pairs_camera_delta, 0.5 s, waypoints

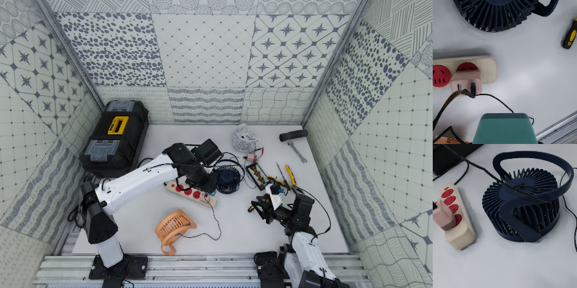R 165 235 816, -73 -27 63, 69 -30 66, 35. L -29 164 746, 26 53 81, 89 19 -42, 40. Camera 884, 0 -62 -78

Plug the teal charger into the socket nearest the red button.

R: position x=+0 y=+0 z=+0 rotation rx=-0.4 ry=-0.2 rz=-0.1 grip=+1 | L: position x=-36 y=-10 z=+3 rotation rx=+6.5 ry=-5.2 rz=+2.7 grip=-40
